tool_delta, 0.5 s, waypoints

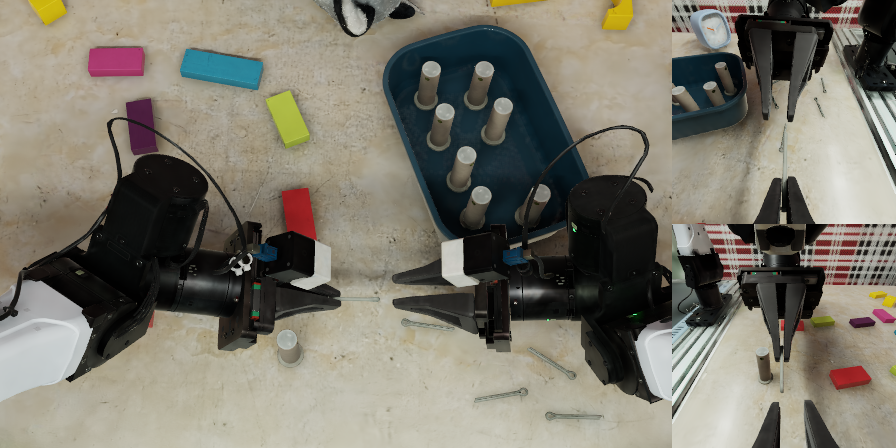R 62 744 221, -98 21 4, 3 -4 100, 15. L -13 749 215, 90 43 -1, -1 1 -100, 3. Camera 853, 0 93 36, 100 0 0

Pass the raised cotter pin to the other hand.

R496494500503500504501 L500501500498500499497
